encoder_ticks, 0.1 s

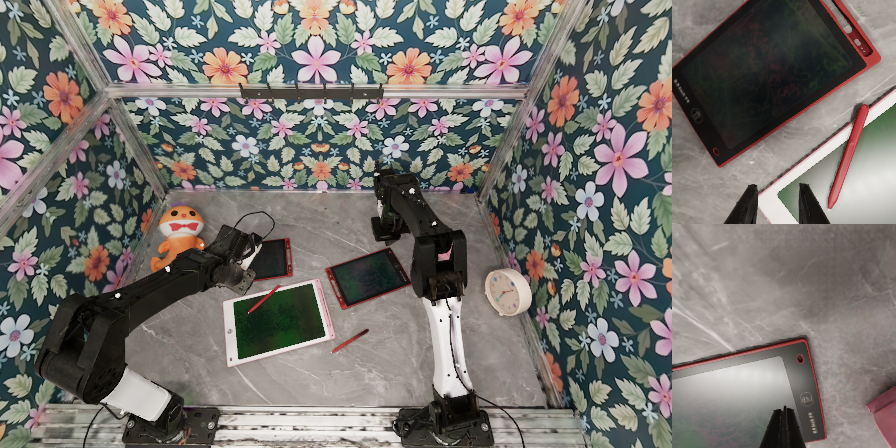R joints 12 138 127 -75 2 4, 472 -213 76, 5 -2 -100, 14 -99 3, 0. L joints -22 89 56 -32 -9 7, 338 194 95, 44 0 -90, -42 -88 -20, 27. Camera -131 -67 898, 63 1 -78, 1 -100 0
2185,3615,3488,1191,2072,2092,0,1799,3056,2685,1683,1945,2129,27

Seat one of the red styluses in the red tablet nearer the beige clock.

2176,3652,3534,1142,2054,2054,0,1777,3153,2786,1525,2061,2219,26
